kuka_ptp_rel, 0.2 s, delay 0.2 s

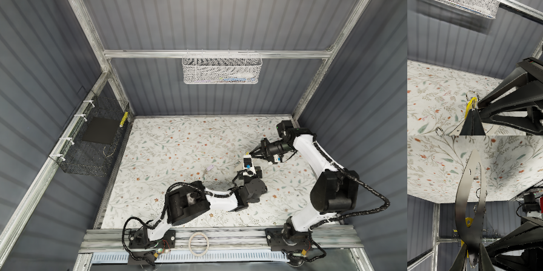R joints 2 96 80 -67 -53 100, 316 -159 194, 4 80 -59, -100 8 3, 13. L joints -74 122 74 49 -69 -15, 293 -134 201, 100 -8 0, -8 -96 27, 2. Camera -104 78 900, 61 -1 -79, -2 -100 0

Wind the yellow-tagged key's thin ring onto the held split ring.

R: GRIP(13.9)
L: PTP_REL {A1 0.01, A2 -0.27, A3 0.03, A4 -0.52, A5 -0.14, A6 -0.35}
L: GRIP(0.0)
